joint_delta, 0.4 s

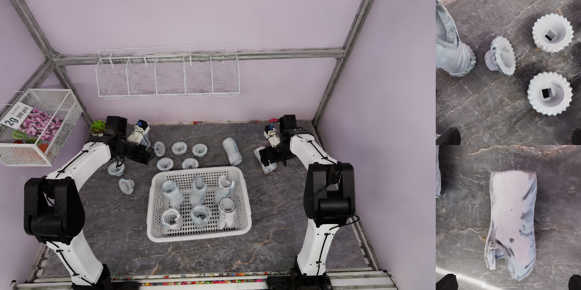R joints 0 111 86 -43 -7 -17, 453 -287 102, 37 12 -92, 31 -95 0, 88. L joints -4 106 82 -33 11 19, 472 238 142, 53 -23 -81, -44 -90 -3, 88. Camera -116 -50 876, 64 -1 -77, -3 -100 -1

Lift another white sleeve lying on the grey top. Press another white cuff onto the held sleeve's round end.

R500500500500500500501 L431643665405452447501
